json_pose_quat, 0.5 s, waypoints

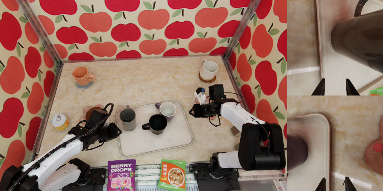R 282 -245 63, 34 38 -86, 15 -93 -34, 28. L 188 148 66, 31 -46 -83, 12 -85 51, 30. Camera -135 20 890, 54 -1 -84, -4 -100 -2
{"right": {"position": [0.282, -0.245, 0.063], "rotation": [0.187, -0.964, -0.044, -0.184], "gripper": 0.028}, "left": {"position": [0.188, 0.148, 0.066], "rotation": [0.255, 0.952, 0.099, 0.137], "gripper": 0.030}}

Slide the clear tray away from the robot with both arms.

{"right": {"position": [0.262, -0.239, 0.054], "rotation": [0.205, -0.967, -0.033, -0.146], "gripper": 0.030}, "left": {"position": [0.177, 0.160, 0.054], "rotation": [0.231, 0.959, 0.104, 0.130]}}
